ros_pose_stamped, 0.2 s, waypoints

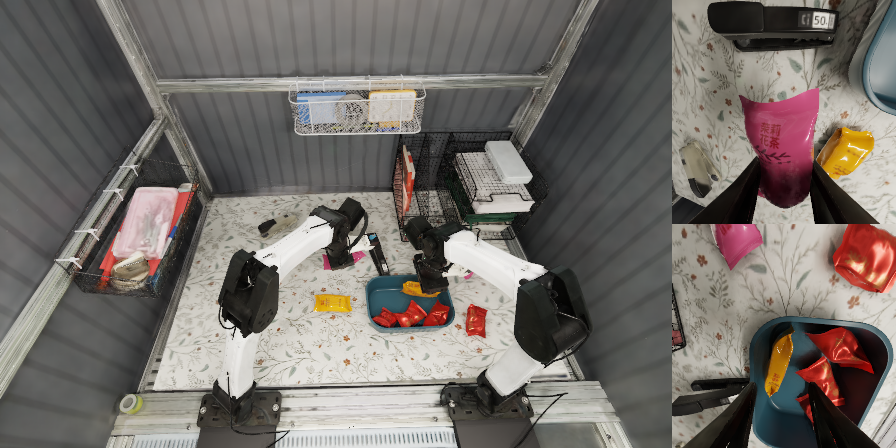R 289 -202 105, 10 -13 -99, -99 -10 -9, 52. L 371 46 113, 22 -6 -97, -94 -26 -20, 45. Camera -114 52 879, 63 0 -78, -2 -100 -2
right_pose: {position: {x: 0.2888, y: -0.2025, z: 0.1051}, orientation: {x: 0.736, y: -0.672, z: 0.081, w: 0.014}}
right_gripper: {position: 0.0517}
left_pose: {position: {x: 0.3706, y: 0.0460, z: 0.1134}, orientation: {x: -0.786, y: 0.607, z: -0.109, w: 0.044}}
left_gripper: {position: 0.0447}

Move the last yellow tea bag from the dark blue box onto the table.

right_pose: {position: {x: 0.2886, y: -0.2028, z: 0.1061}, orientation: {x: 0.736, y: -0.672, z: 0.083, w: 0.014}}
right_gripper: {position: 0.0516}
left_gripper: {position: 0.0000}
